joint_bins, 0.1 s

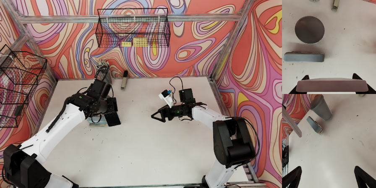R joints 11 101 62 -18 -54 -11, 365 -100 117, 18 85 -49, 68 -47 -56, 92. L joints -28 87 81 -52 -9 -34, 352 151 200, 52 -10 -85, 11 -98 18, 74. Camera -103 -13 864, 63 0 -78, -1 -100 -1

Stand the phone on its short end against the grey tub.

127 131 132 123 126 125 255 133 124 120 140 127 141 92
